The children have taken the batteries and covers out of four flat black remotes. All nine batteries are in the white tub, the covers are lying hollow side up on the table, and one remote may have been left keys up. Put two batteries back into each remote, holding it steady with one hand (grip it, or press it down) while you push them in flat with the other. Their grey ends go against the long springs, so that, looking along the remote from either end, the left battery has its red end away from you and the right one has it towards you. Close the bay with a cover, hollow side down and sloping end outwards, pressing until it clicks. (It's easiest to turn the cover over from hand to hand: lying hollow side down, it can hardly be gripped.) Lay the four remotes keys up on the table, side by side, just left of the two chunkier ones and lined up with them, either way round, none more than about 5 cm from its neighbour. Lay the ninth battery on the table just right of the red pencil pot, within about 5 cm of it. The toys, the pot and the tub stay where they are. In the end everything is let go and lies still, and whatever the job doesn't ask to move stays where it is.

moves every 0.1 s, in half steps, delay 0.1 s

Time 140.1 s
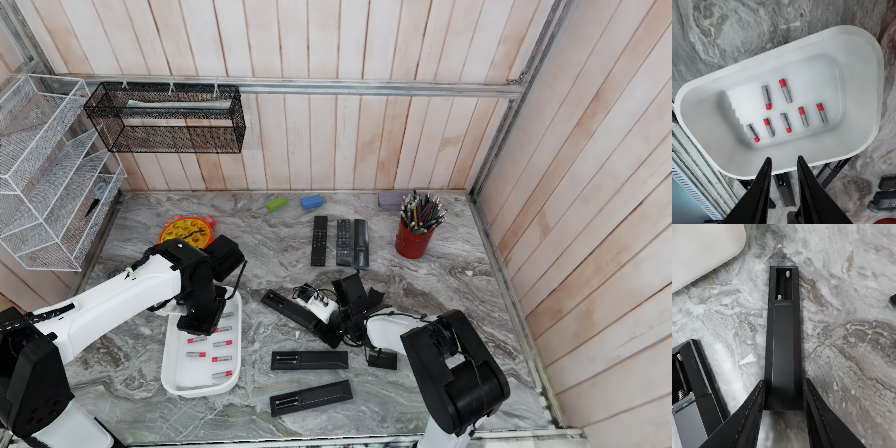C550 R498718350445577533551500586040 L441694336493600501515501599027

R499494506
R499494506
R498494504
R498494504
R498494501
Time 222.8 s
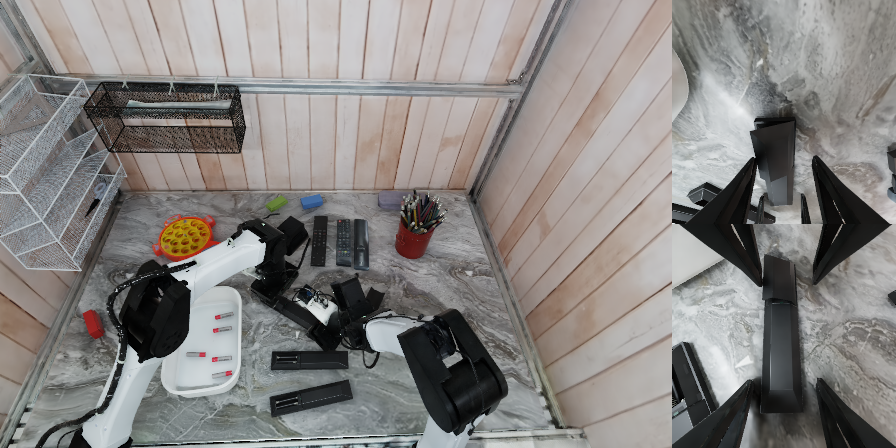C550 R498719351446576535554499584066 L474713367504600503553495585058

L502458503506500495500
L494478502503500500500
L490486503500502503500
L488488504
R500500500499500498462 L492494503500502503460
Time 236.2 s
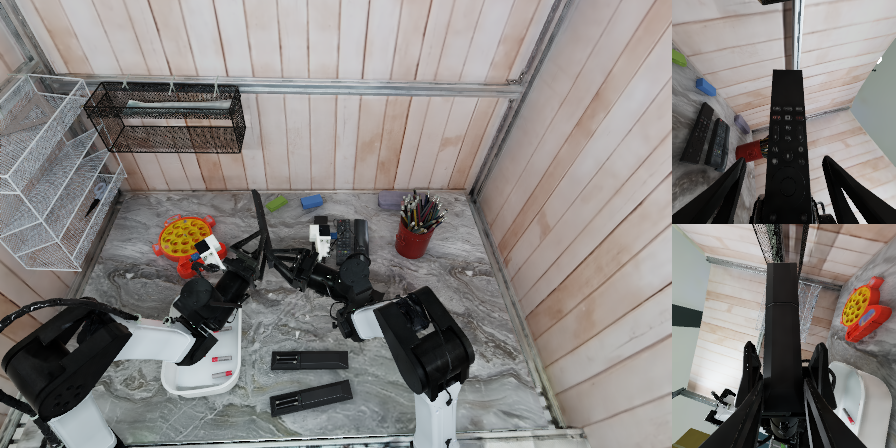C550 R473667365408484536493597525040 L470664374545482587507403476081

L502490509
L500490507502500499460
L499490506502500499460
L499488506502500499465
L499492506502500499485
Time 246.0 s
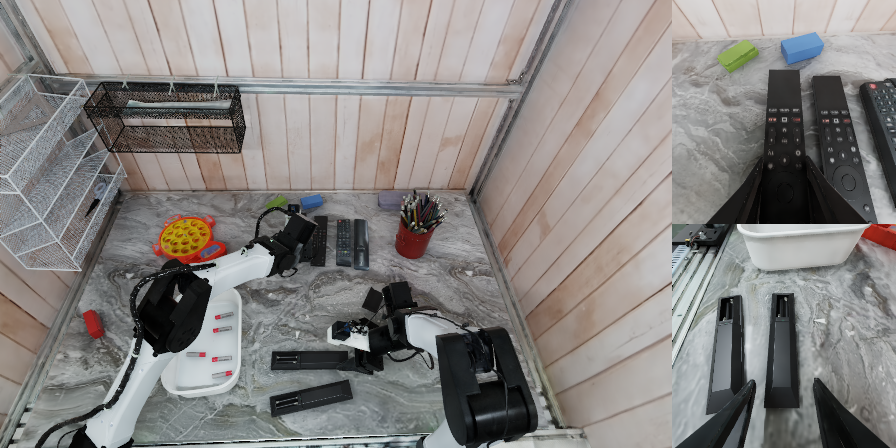C550 R511713329424565499498500600060 L482715408503571571600499497040

R504524495 L502514506
R502522496 L502514506502498499490
R502522496 L499514506
R502520493 L500510507
R502516493 L502506506
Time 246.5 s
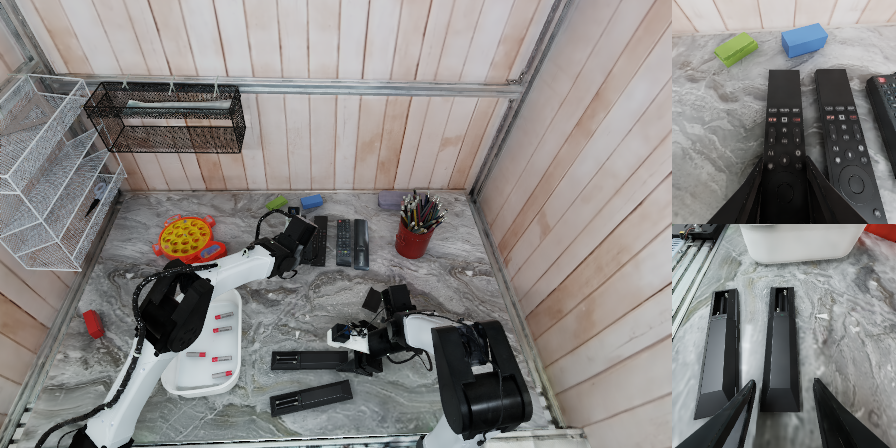C550 R511717329424565499498500600060 L482717408502571570600500497040

R502510493 L502506506
R502508493 L502506506
R502508493 L502506506
R504508492 L502506506
R502508493 L502506506
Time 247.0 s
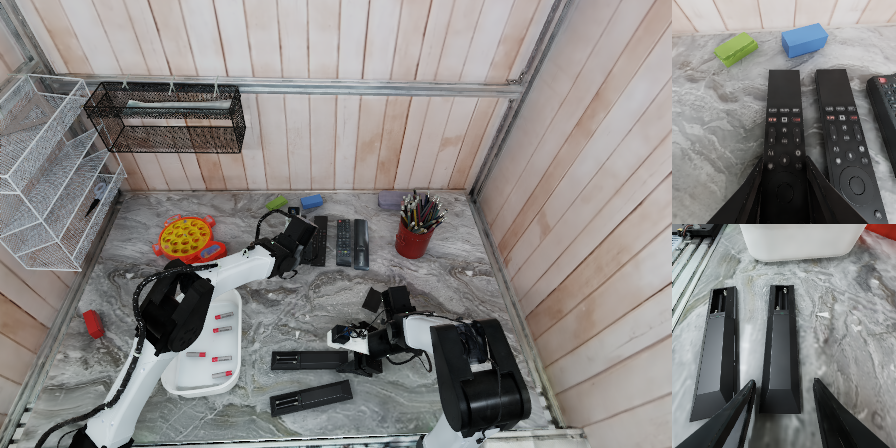C550 R511718329424564499498499600060 L482717408503571570600499497040

R502504496 L501504504
hold
hold
hold
hold
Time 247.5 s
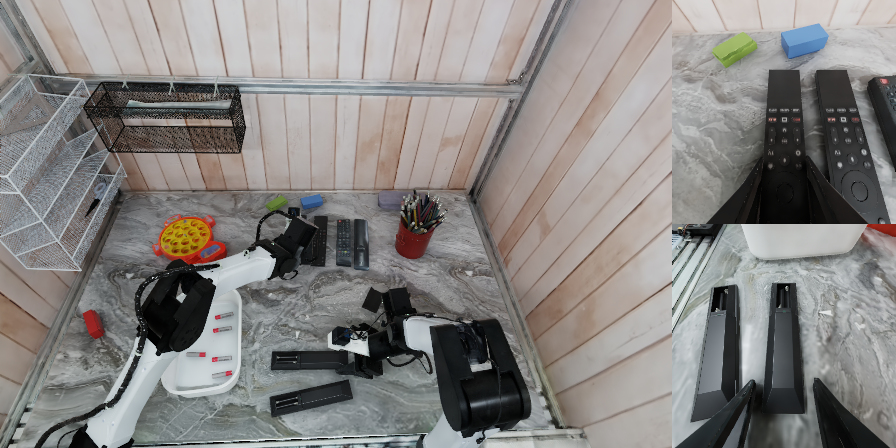C550 R511718328424565499498500600060 L482718409503570571600499497040

hold
R502500499500500500468 L499500498498500501514
R502500499500500500468 L499498498498500501514
R500500500501500502483 L499500498498500501511
R499500498500500500488
R499500498500500500488
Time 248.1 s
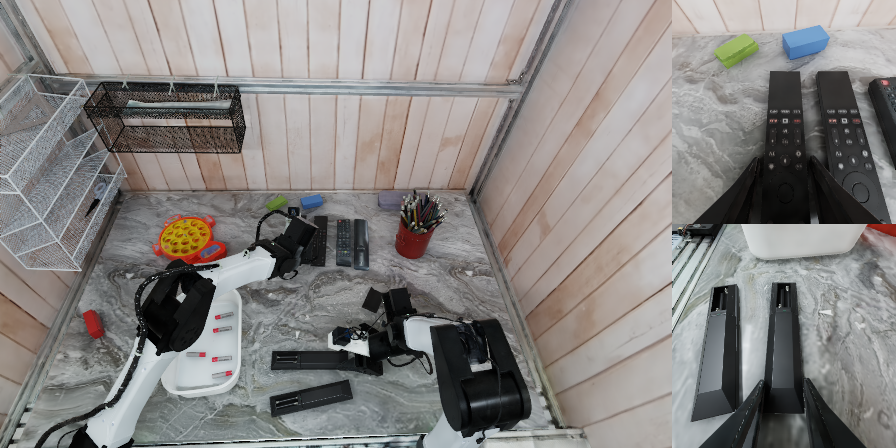C550 R511718328423564499499500600040 L482718409502570571600499498052

R499500498500500500488
R500478500 L500472480
R500458500 L500444463
R498444501 L499430451
R499434506 L500410450
R485442516503512498490 L506408461
R473452520500524497490 L511424464
R465468526499538496490 L508450467
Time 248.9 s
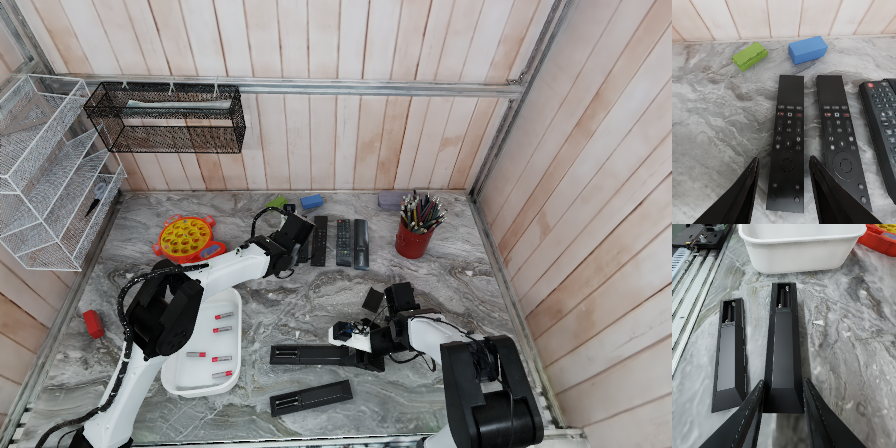C550 R510709328423564502502499600040 L480708404502570571600499499052

R462482533498548494490 L503468468
R466492542498556494490 L491462447492510509500
R468490554504558495490 L483446426486518515500
R477486557509550498490 L486438431488520514500
R475480561511552502490 L486436423486528518500
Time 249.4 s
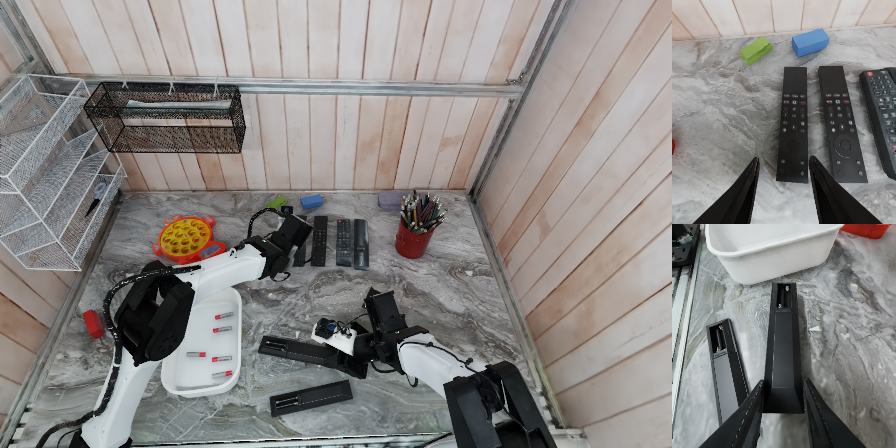C550 R504711328428568513522504598040 L477707399499574568600504498052

R473478565514556502490 L482454414481534521500
R474474556515546504490 L483478420478532521500
R472470560518548507490 L482482414477536522500
R471468566519554509490 L478480409475540523500
R474468559519544509490 L481482417477534519500
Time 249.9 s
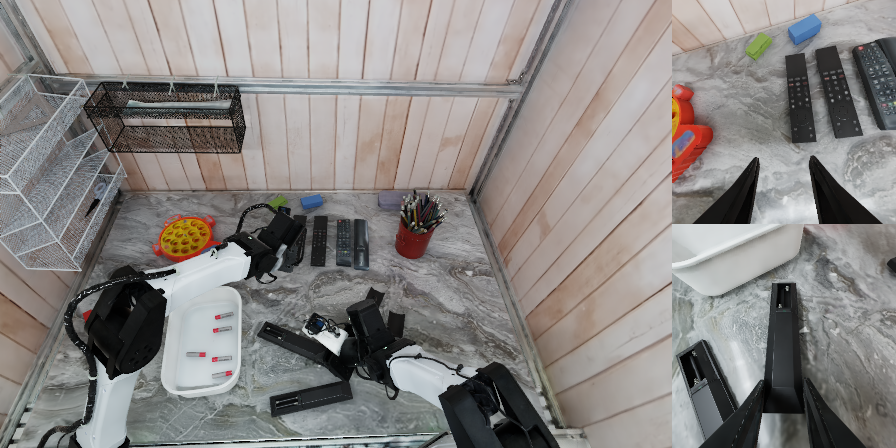C550 R500713331435571528544504590040 L472700388499579561598514484052

R472478560520546510490 L480472415477538519500
R472490563518548511490 L476472411475540521500
R475490558518542511490 L480482418476536518500
R481488551519530513490 L475482412474538519500
R494494546517524510490 L470482405471542519500
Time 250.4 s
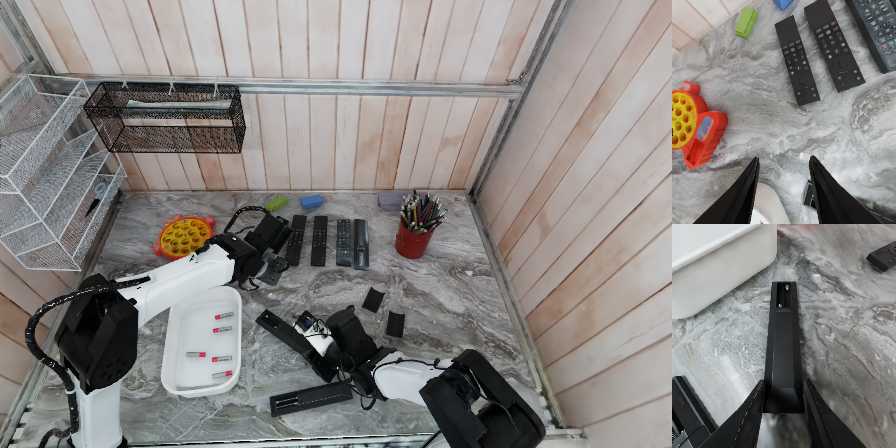C550 R495716334441570541559502581040 L466697377499585552591522465052

R497490540516518508490 L474488415475536516500
R498494534515516507490 L471482410473538515474
R500500530514514505490 L467482405472542516474
R500498527512512503490 L472488414475536513485
R501494524510512503490 L470484408472540513500
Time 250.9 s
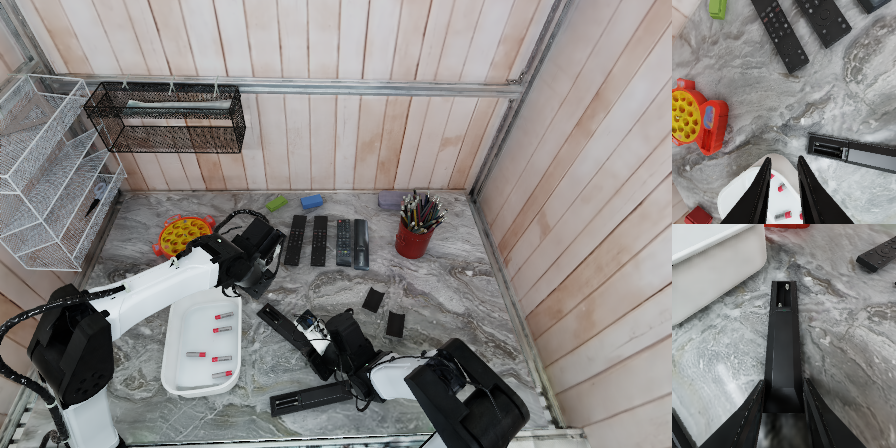C550 R494718337441566547563501578040 L460694364500592540579525444027

R503492520508512501490 L466484403471544514500
R504492519507510500490 L470490413474538512500
R503492518507510500490 L464488407471540511500
R503492518507510500490 L460486402469542513500
R502492516506510501490 L464490414473536510500
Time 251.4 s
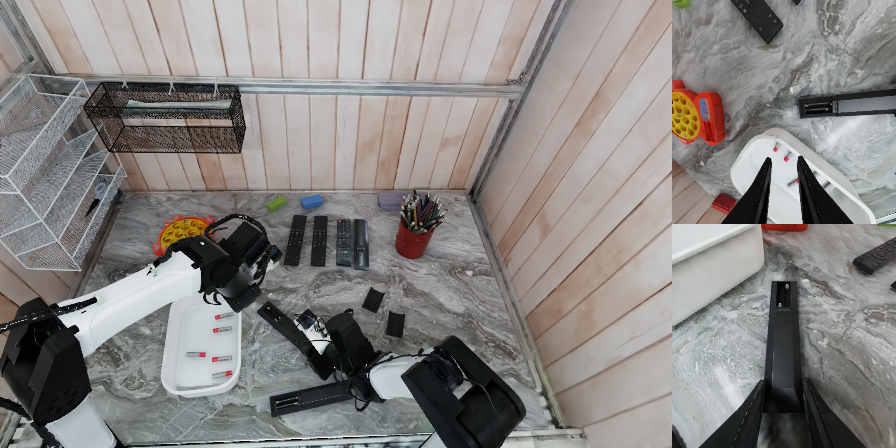C550 R494718338442565548564500577040 L456691354500595531566523428027

R499492513506506501490 L460488408470538510500
R499492508504504502490 L455488402467542509500
R498492507 L462492411472536509500
R496494505 L461492410470536507500
R495494504 L463496413472536506500
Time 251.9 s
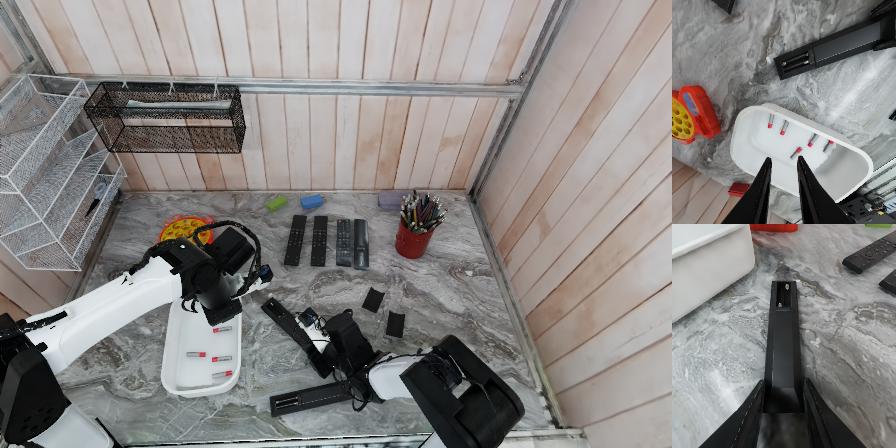C550 R495718339444565551567499574040 L449688343499598520549518415027

R495494504 L463500413471534504500
R496494501 L469498424474528505500
R496494501 L478506437477526502500
R497494502 L483516443477524502500
R497494502 L484522447478522501500
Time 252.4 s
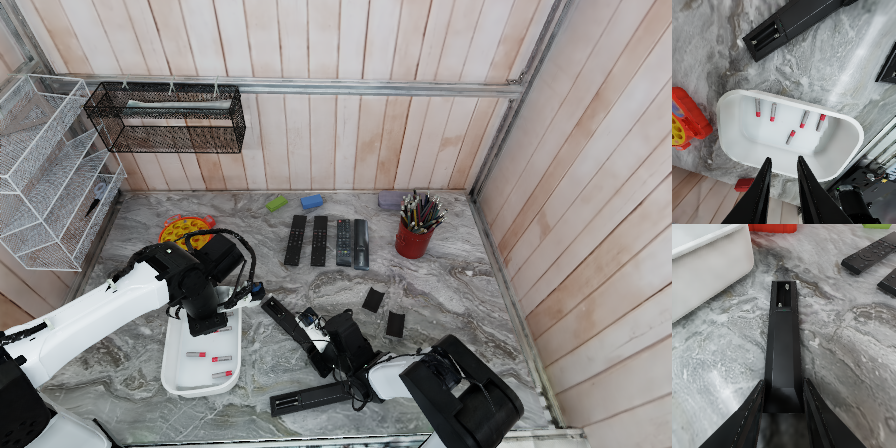C550 R495718339444565552567499574040 L445688335499599511533511406027

R497494502 L484520452480518500500
R497494502 L487516455482516499500
R497494502 L489514458483516497500
R497494502 L493512460483516497500
R498496501 L494510462485516496500
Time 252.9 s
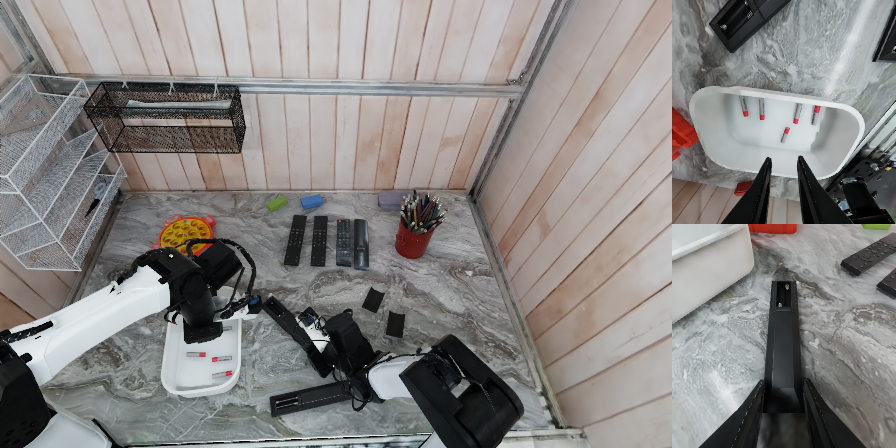C550 R495718339444565552567499574040 L443692332497600505526505403027

R498496501 L495506466486512495500
R498496501 L496504468488508497500
R497496500 L497500470489506496500
L499498471489504496500
L499498471489504496500
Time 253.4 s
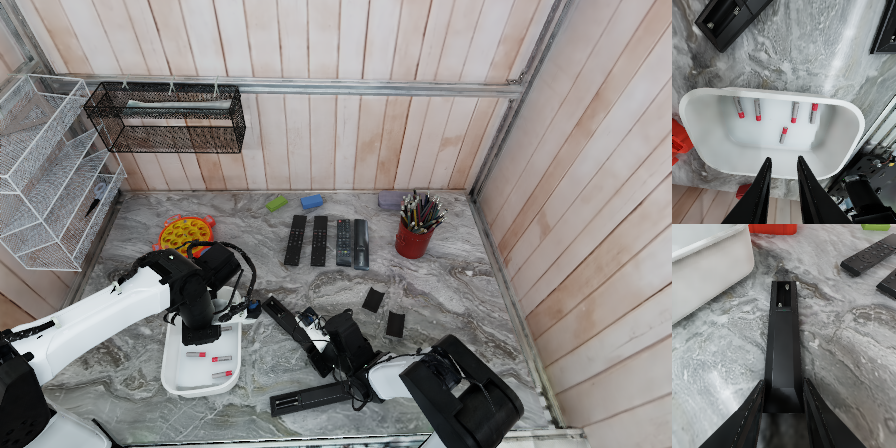C550 R494718340444565552567499574040 L442693331497600503523504403027

L499500471489504496500
L497498472490504497500
L496498478492502499500
L497500485
L497502492
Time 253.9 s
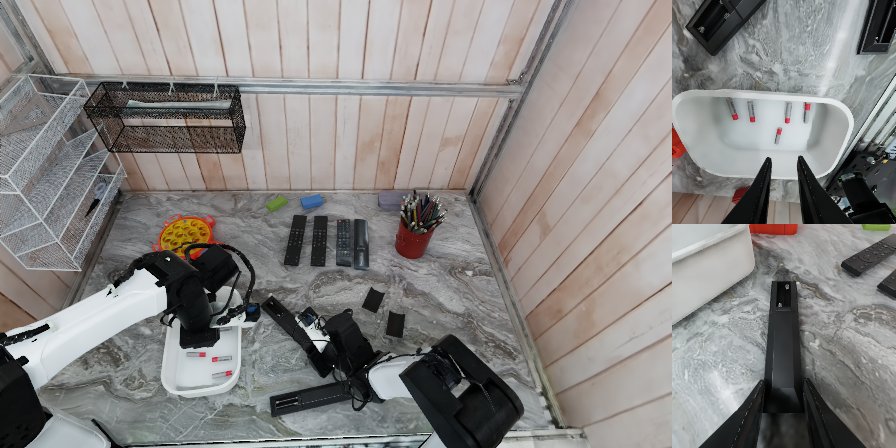C550 R494718339444565552567499574040 L443693329500600500521500402027

L496502495
hold
hold
hold
hold
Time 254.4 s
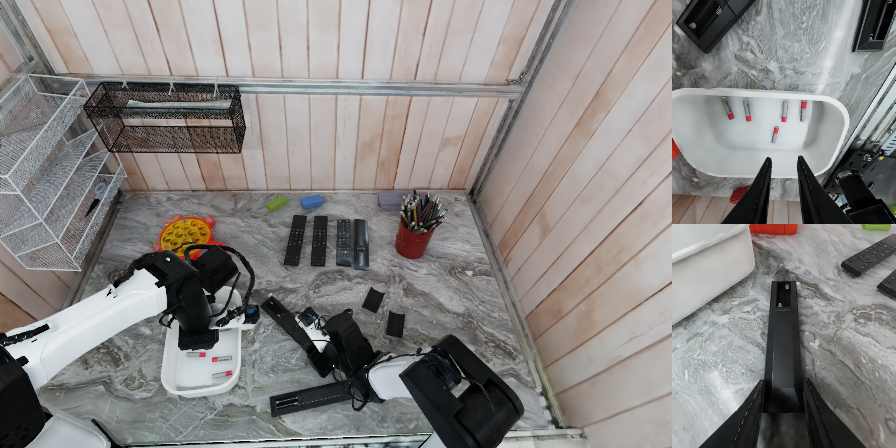C550 R494718339444564552567499574040 L442693328500600498521499402027

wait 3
L507526502501502502500
L515550504
L524572505503504500500
L534578512504504499500
L533558515506504498500
L529552519508502497500
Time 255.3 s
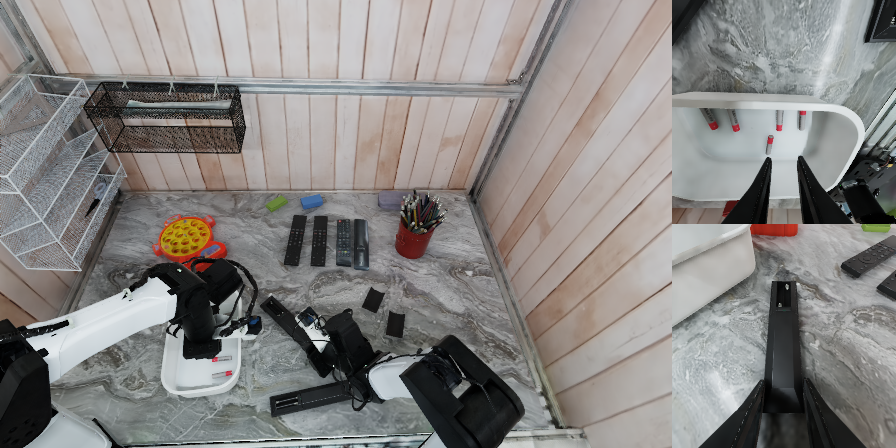C550 R494718339444564552567499574040 L443704326497600495519496402027

L521548519508500497500
L515552514506500498500
L514548512
L514540512
L515528514506500498500
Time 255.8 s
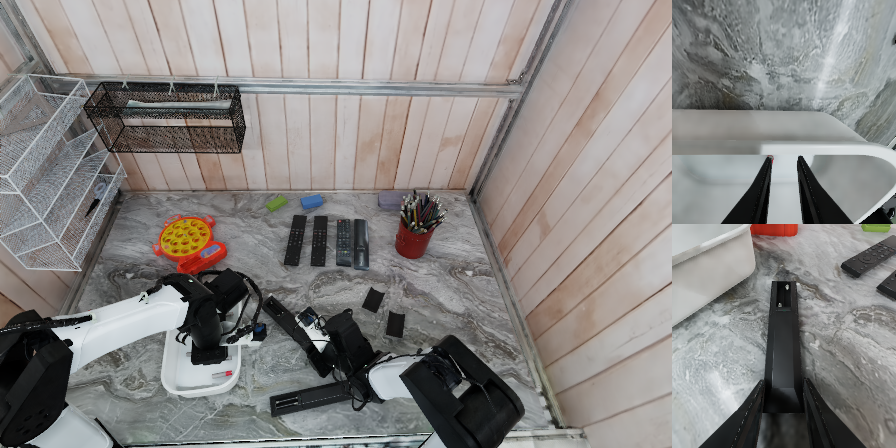C550 R494718339444564552567499574040 L444712327499600497519497402027

L514526512
L512526509
L510528507
L509528506
L510528507
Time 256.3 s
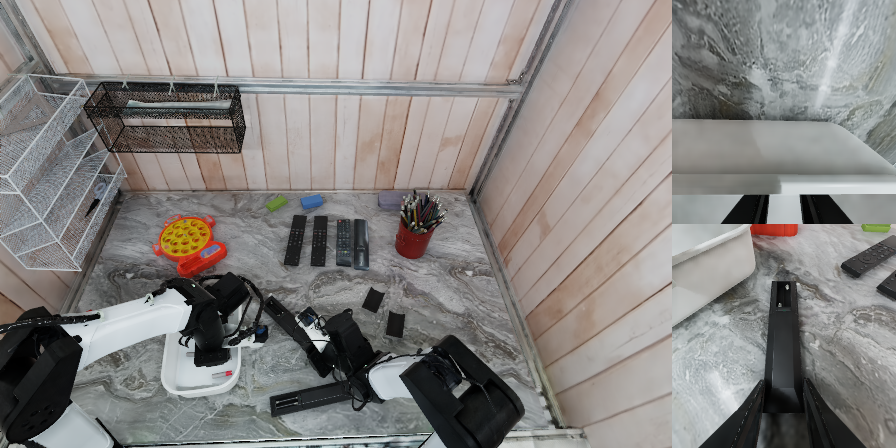C550 R494718339444564552567499574040 L444715327499600498519498402027

L509522506
L509516506
L509512506
L509510506
L508510504
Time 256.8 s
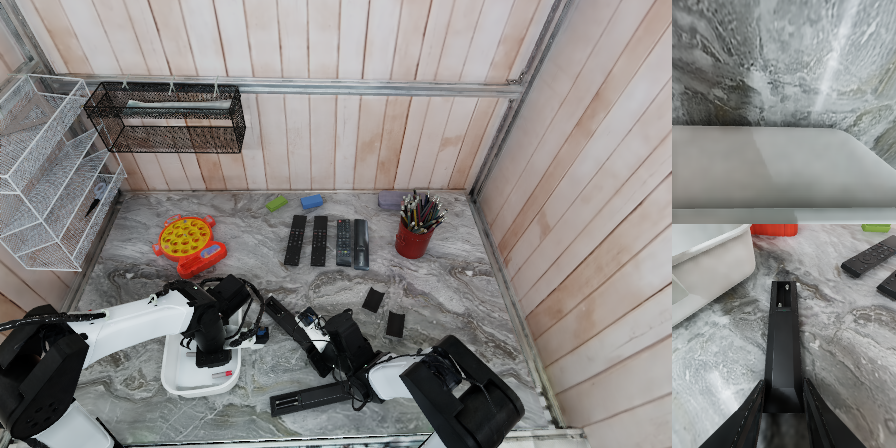C550 R494718339444564552567499574040 L444717327500600498519498402027

L508510504
L505508504
L504504505
L501500504
hold
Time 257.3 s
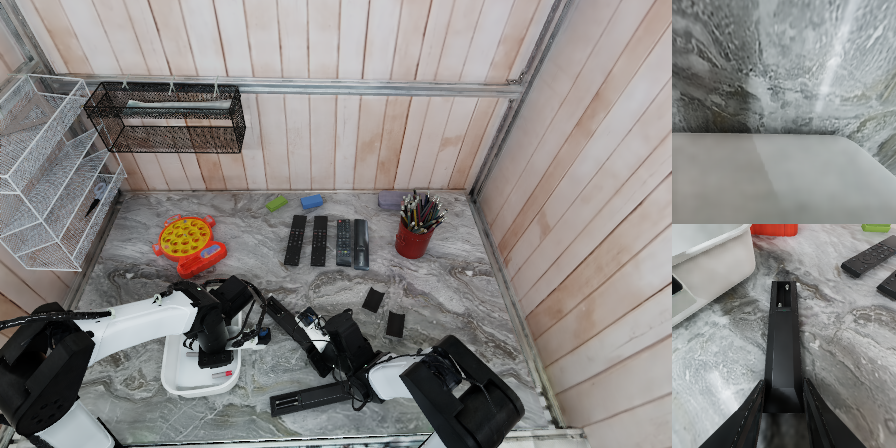C550 R494718339444564552567499574040 L445718328499600499519499402027

hold
hold
L500500500500500500472
L500500500500500500472
L502500499500500500490
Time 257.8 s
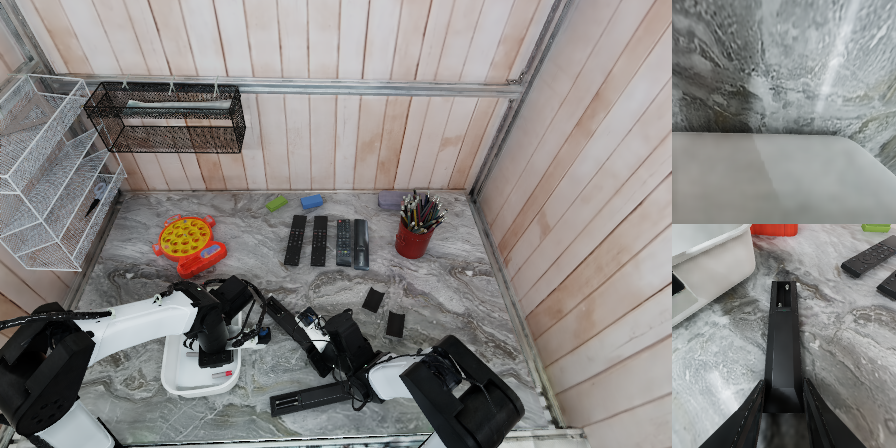C550 R494718339444564552567499574040 L445718328499600499519499402010

L502500499500500500491
L500500500500500500491
L500500500500500500491
L500478500
L500456500
L501442502
L501434502
L500418500503490500491
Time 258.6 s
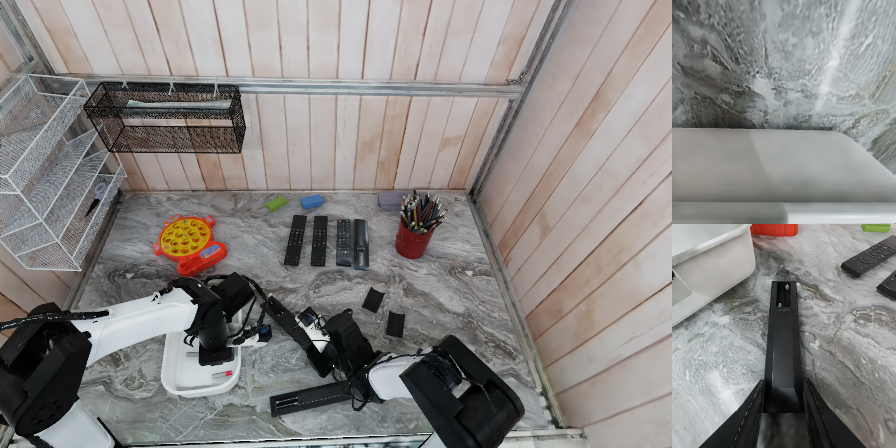C550 R494718339444564552567499574040 L446714329499600499519499402009

L497404500504478502491
L498412497505478504491
L504416509506468505491
L511422519505462506491
L511440519505466506491
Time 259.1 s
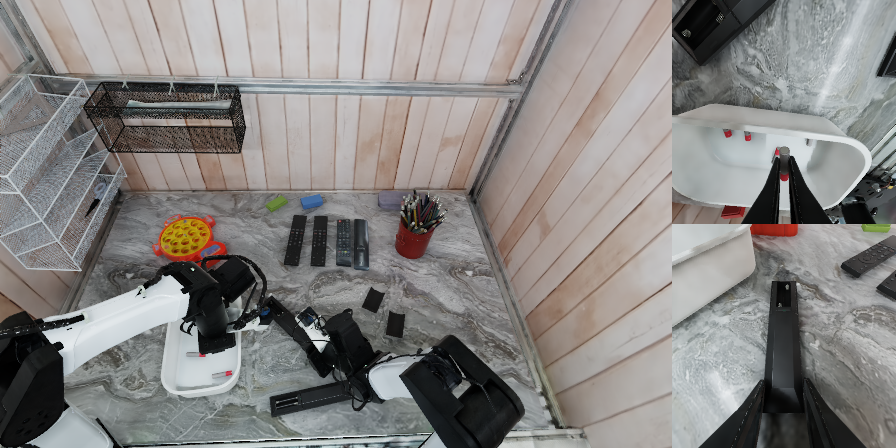C550 R494718339444564552567499574040 L448700331498600502530503405009

L521462532505464506491
L524482537502460509491
L522486536502466509491
L530484547506462505491
L532482551509458506491
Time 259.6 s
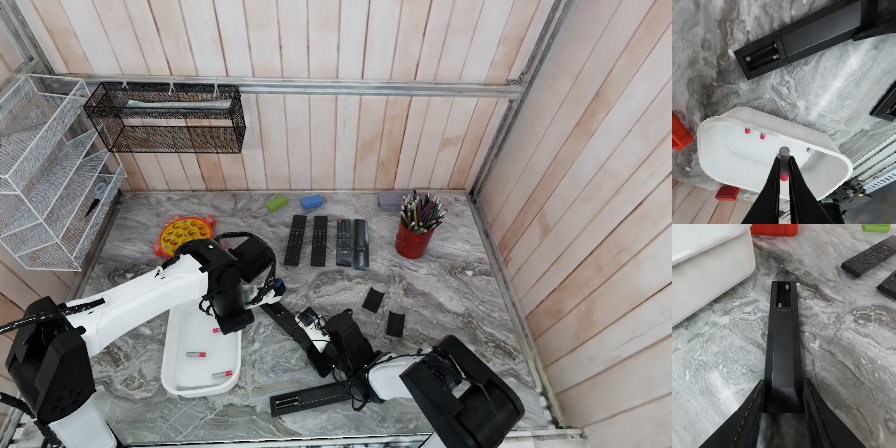C550 R494718339444564552567499574040 L456695340495600506551507414009

L526482543508466504491
L512488523509430498491
L495490504508394494491
L492490499510362490491
L494490499511346487491
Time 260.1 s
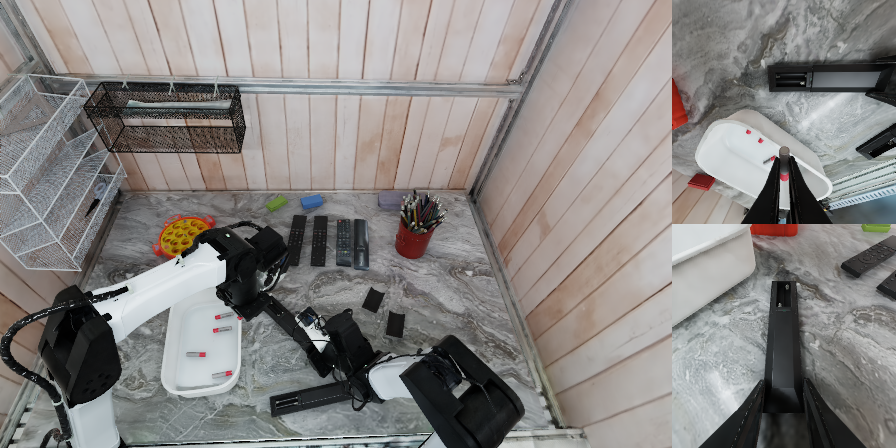C550 R494718339444564552567499574040 L460694345493599508579510439009

L496490501512338486491
L496490501512332486491
L515486524514364489491
L533482548515396494491
L530486547512434499491
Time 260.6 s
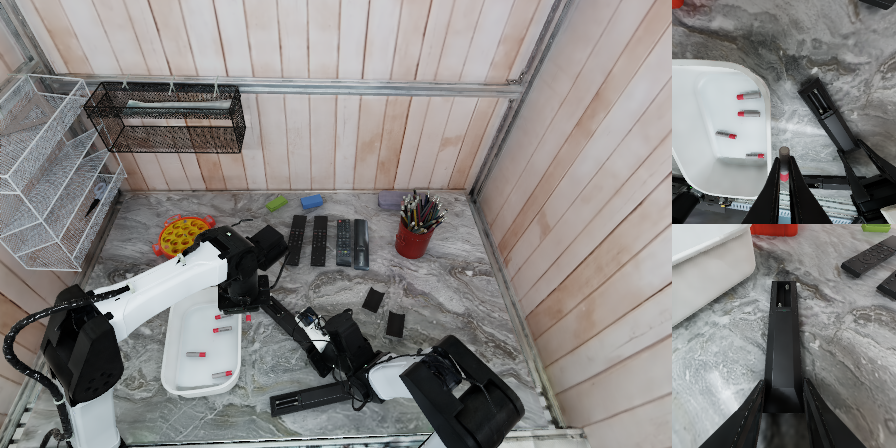C550 R494718339444564552567499574040 L462693347493599509597504525009

L530494547511446504491
L524500547508450507491
L520498540508462507491
L511524529509462506491
L500544517509460508491
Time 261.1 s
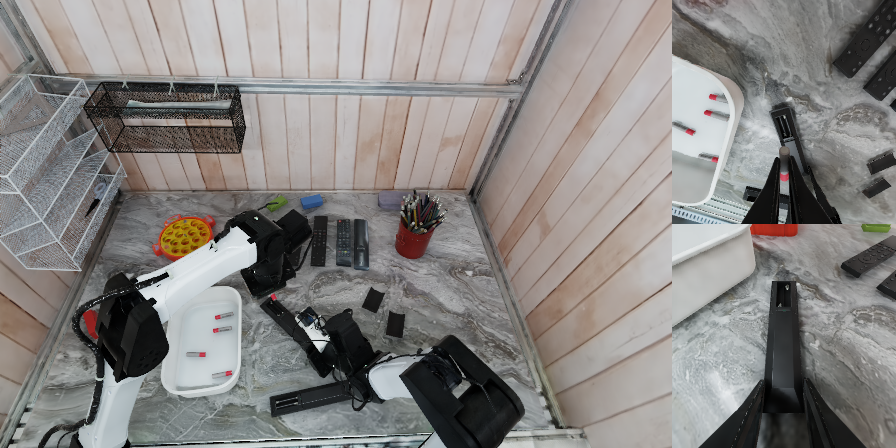C550 R494718339444564552567499574040 L472695359491599514583499556009

L501540514508466507491
L498550511509470506491
L494548509508476504491
L492544506510478503491
L496536508510482503491
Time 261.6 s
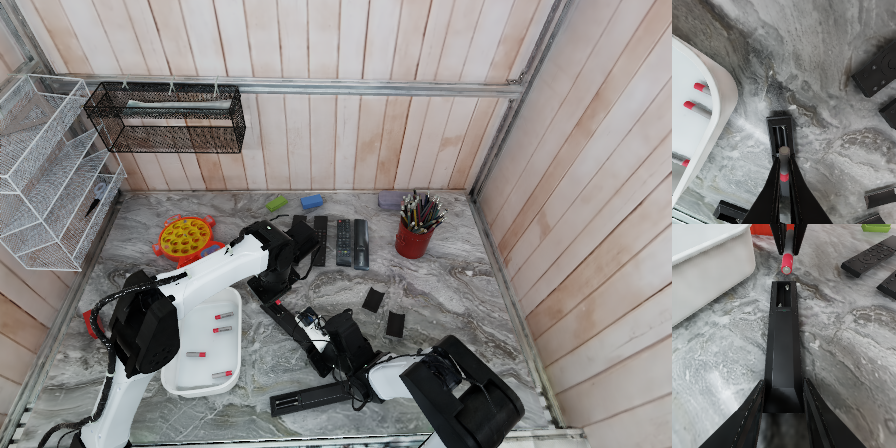C550 R494718339444564552567499574040 L472703360487598514572500569009

L496532508510484503491
L498522507508488504491
L494522505505492504491
L492522503504496505491
L490524500
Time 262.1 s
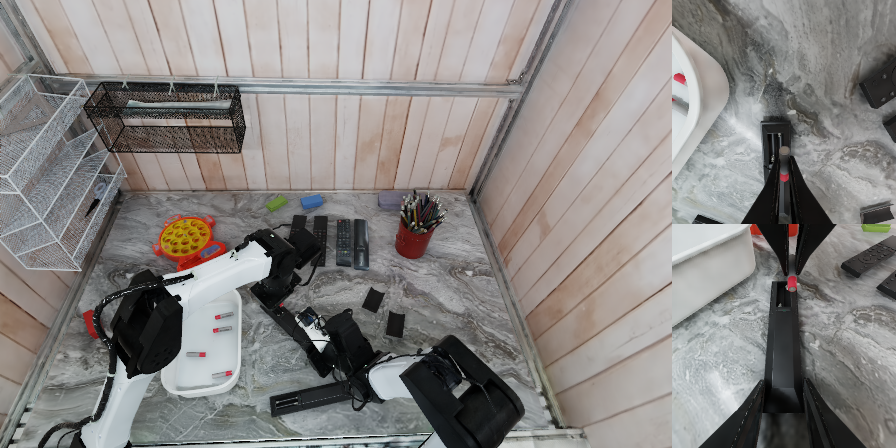C550 R494718339444564552567499574040 L473708361487598517567496575009

L490522500
L490522500
L490518500
L490514500
L490510500
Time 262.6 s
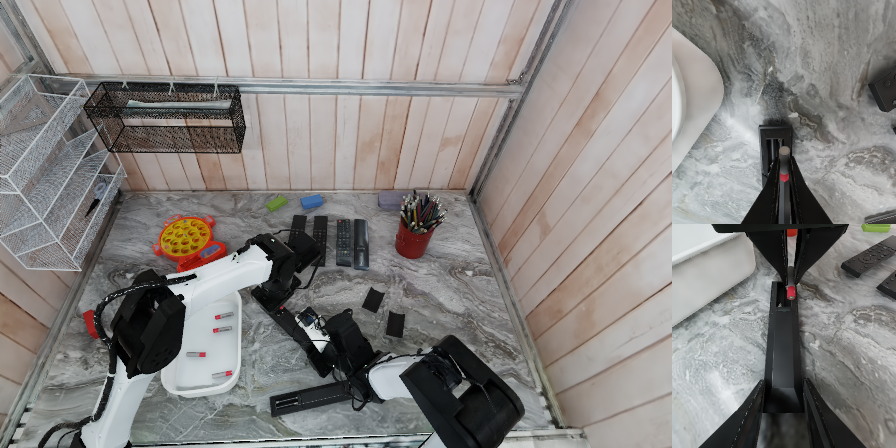C550 R494718339444564552567499574040 L473711362487597518566495575009

L489508498499500506491
L490506497
L493504498
L494502499
L496500498
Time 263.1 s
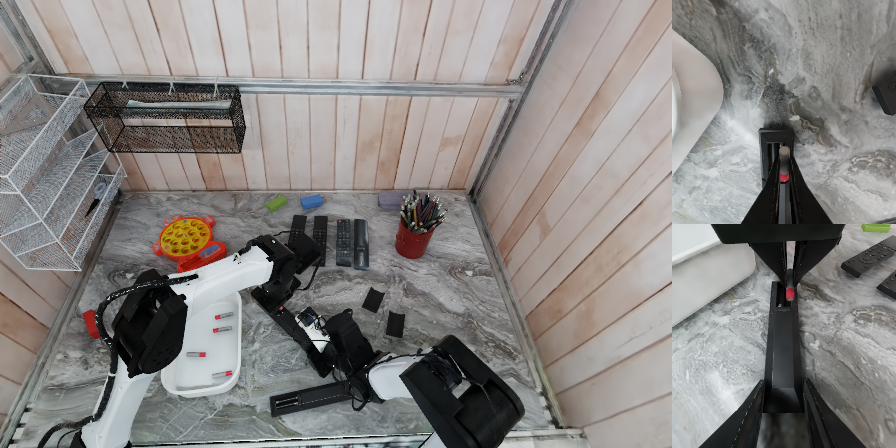C550 R494718339444564552567499574040 L472712362485597518566496575009

L496500498
L496500498
L498500497
L498500497
hold
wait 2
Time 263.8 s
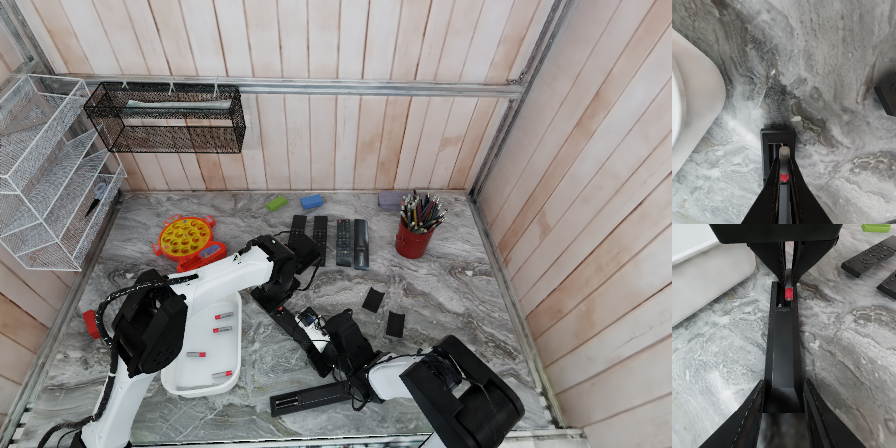C550 R494718339444564552567499574040 L472712361484597518566497575009

hold
L502506496498502501491
L504510495
L504516492498502504491
L507518490
L506512491
L505510494
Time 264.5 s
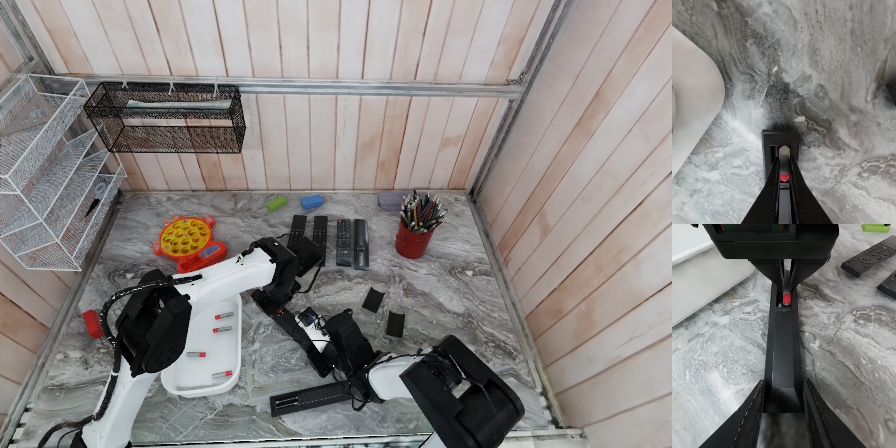C550 R494718339444564552567499574040 L472715360482597516567500574009

L503510498498500501491
L503508498
L504508499
R501496504 L503504500
R499496506 L503504500
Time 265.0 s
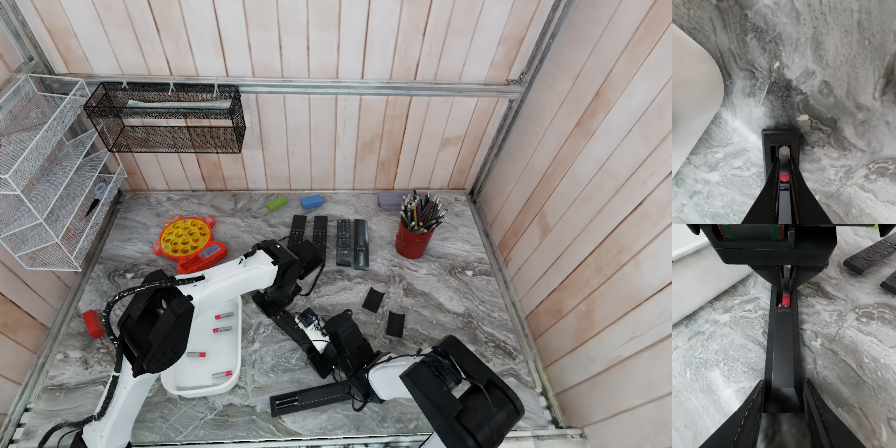C550 R494718339444565551566499575040 L472715360482597516567500574009

R499496506 L503502500
R499496506
R499496506
R499496506
R498496504
R498496504
R498496504
R498496504
R497496502
R497496502
R498496504
R498496504
R497496502
R497496502
R497496502
R498496504
R498496504
R498496504
R497496502
R497496502
R497496502
R500496503 L506498495
R500496503 L510496493
R498496501 L513494491
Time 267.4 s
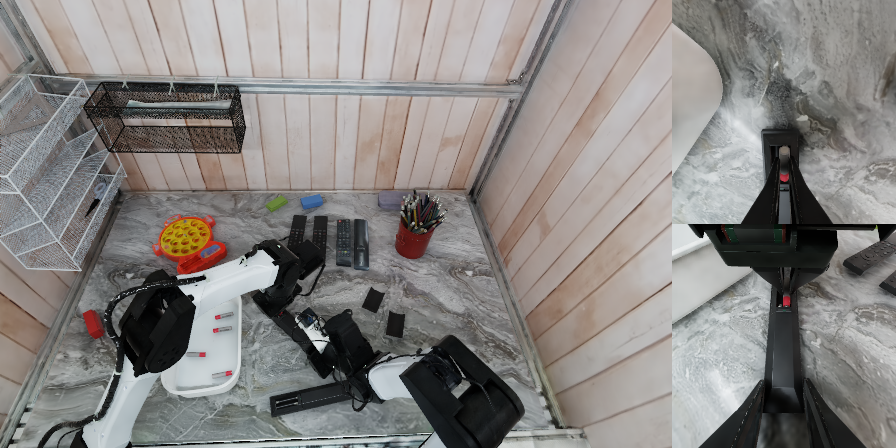C550 R494718339444565551567499575040 L472715360482597516567500574009

L508496491
L507500492
L508500491
L507500492
L507500492
L508500491
L507500492
L507500492
L507500492
L507500492
L505500494
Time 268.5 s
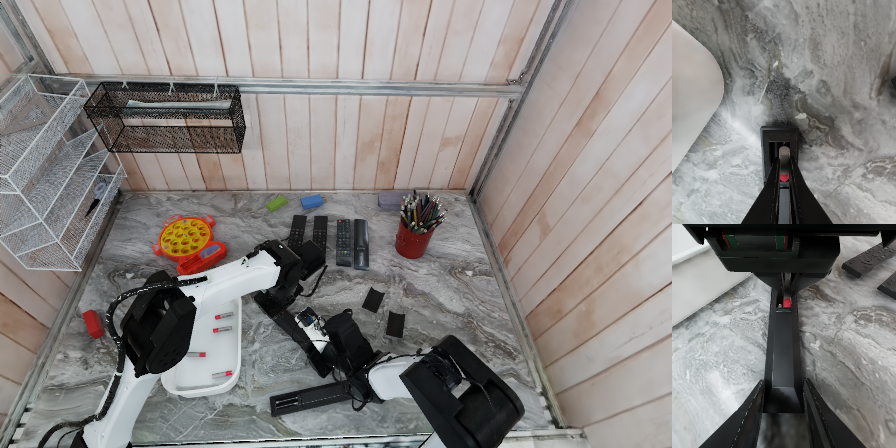C550 R494718339443564551566499575040 L472715360480597517566501575009

L505500494
L505500494
L504500495
L505500494
L505500496
L505500496
L505500496
L505498496
L505498496
L505498496
L503498498
L503498498499500498514
L503498498499500498508
L503498498499500498506
R502506499 L485498516505498504500
L478498524508496504500
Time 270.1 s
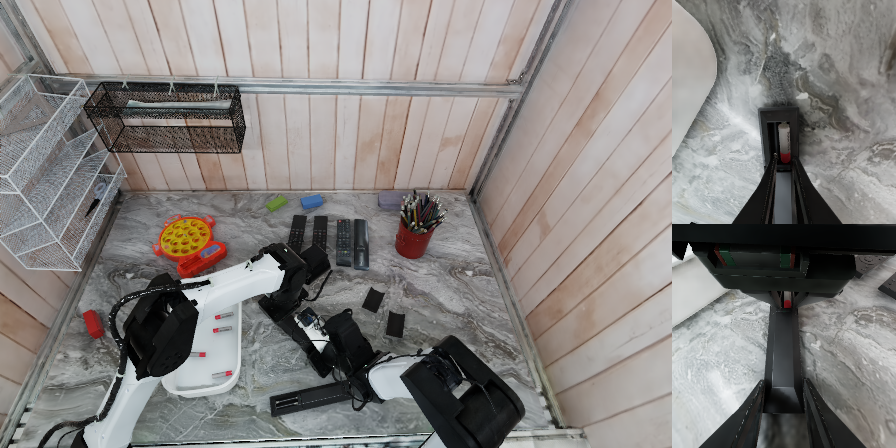C550 R494717339443564551566499575040 L476715356484598513568501573017

L479498523508496504500
L481500519508496504500
L487470522512496499500
L492442523517498493500
R502504499 L495444521507500482500
R503506498 L493452520495500474500
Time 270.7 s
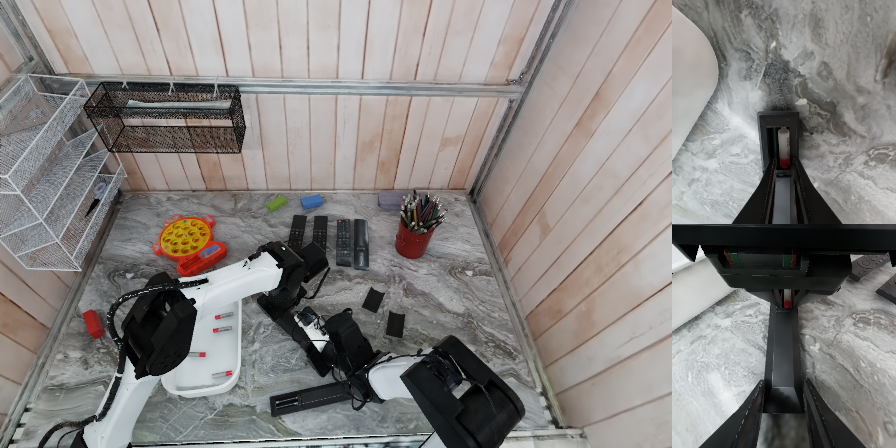C550 R493716340442563552566498575040 L475714357484598515568500574017

R505512494 L491468519485502466500
R508516491494500495490 L492484513477504462500
R508516491494500495490 L500494503483506473500
R508516491494500495490 L511496494490508483500
R507516490494500495490 L515492494497508490489
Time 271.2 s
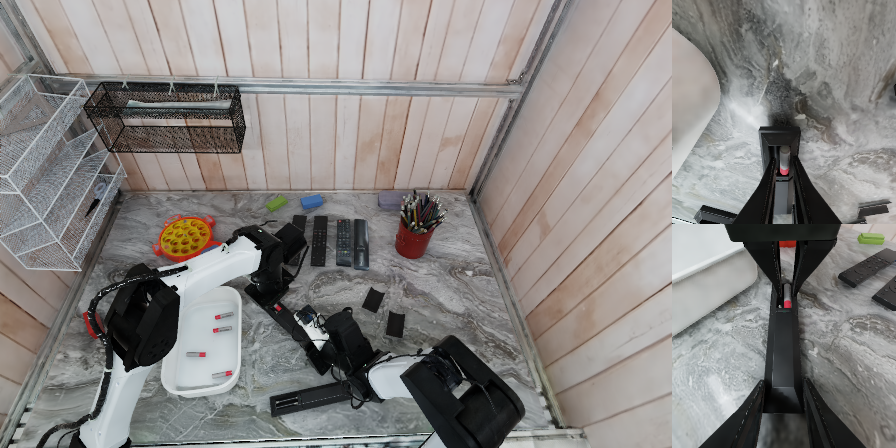C550 R493716341442562553566498575040 L471712361499600504565498576017

R506514491495500496490 L514492495500506493489
R505512494 L510492497501506494495
R504508495 L509492498502504496500
R502508496 L507492500
R502506496 L507492500
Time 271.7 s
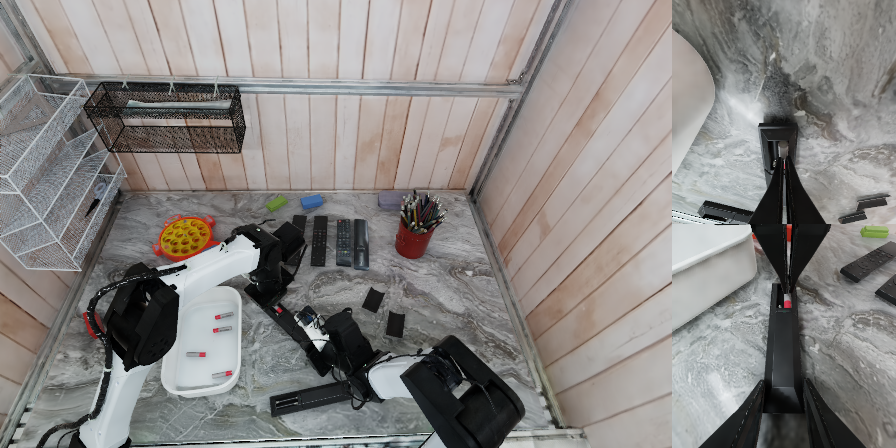C550 R494717340443563552566498575040 L472712361502600502566497575003

R503506498 L503506498498504501500
R503506498 L501522494495502504500
R503504498 L498532491494502505500
R502504496 L497546490490502507500
R500502497 L492558486487502509500
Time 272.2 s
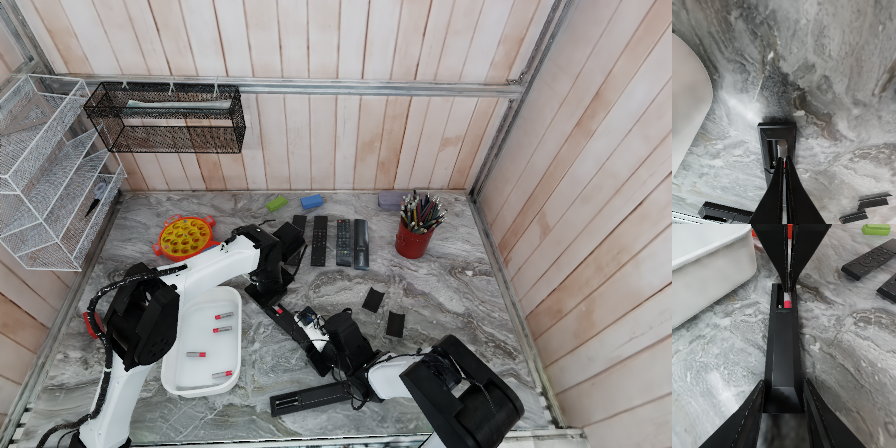C550 R494717340443564552566499575040 L472713360502600501566497575003

L490566483487500512500
R498496501 L486566481487500512500
R500496503 L482568476485500513500
R500496503 L480576473483500515500
R498496501 L477582469482500516500
R498496501 L476586468480500517500
R498496501 L474590465480500517500
R500496503 L473596463479500518500
R498496501 L470600460477500519500
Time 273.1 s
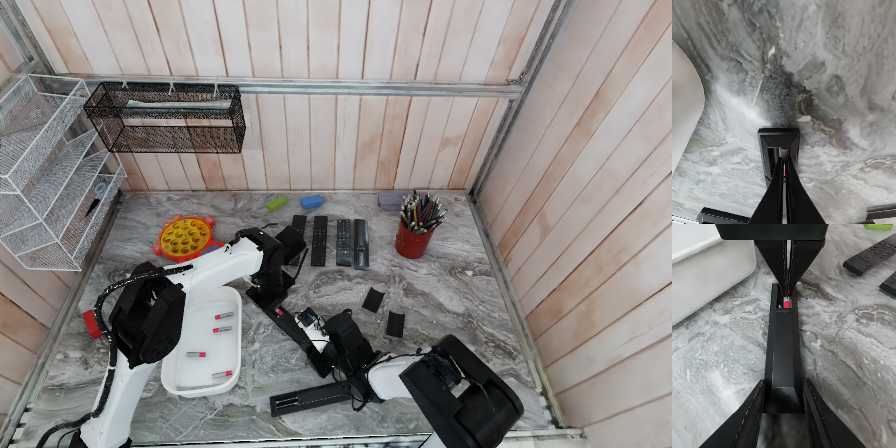C550 R494718339443565551567499575040 L472716360501600499567500574003

L469604458475500521500
L468606457475500521500
R500496503 L469604458475500521500
R500496503 L469604458477500519500
L470602460477500519500
L470602460477500519500
L470602460475500521500
L470600460477500519500
L469602458475500521500
L469604458475500521500
L470600460477500519500
L469602458475500521500
L479562471485500513500
L489520486494500505500
L498482497503500498500
L506444508511500492500
L506436508510500493500
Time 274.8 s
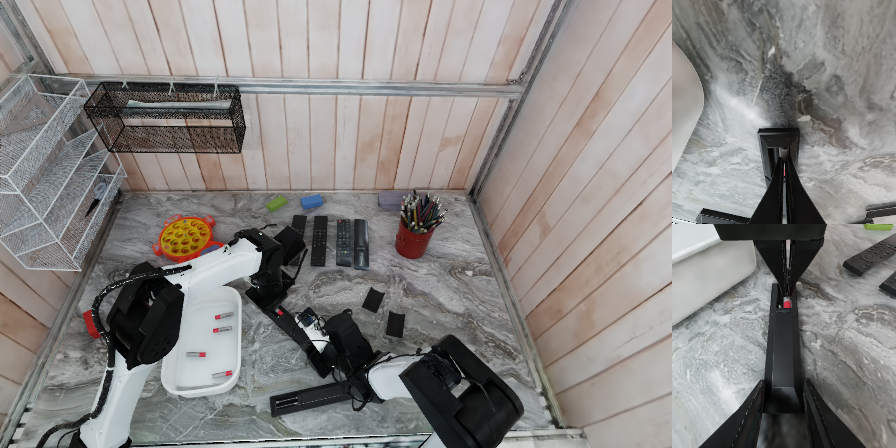C550 R494718339443564552567499575040 L472716360502600501567498574003

L505432506510500493500
L502412503505512496524
R502504496 L500392500504524499524
R502504496 L488382484503536500513
R502504496 L470390463501544504500
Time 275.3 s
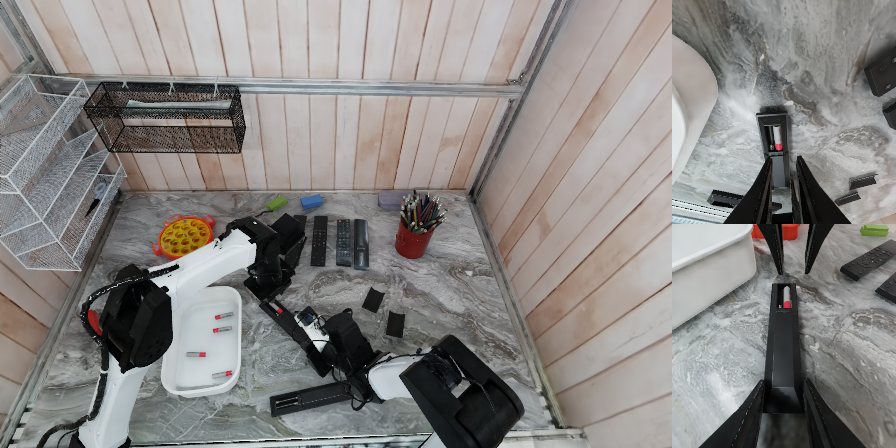C550 R494717340443563552567499574040 L474704362506600505571493570026

R502506496 L449424434496546508500
R502506496 L442450421496548508500
R502506496 L451474434498536507500
R502506496 L455488439499538506500
R502506496 L459494441502540503500
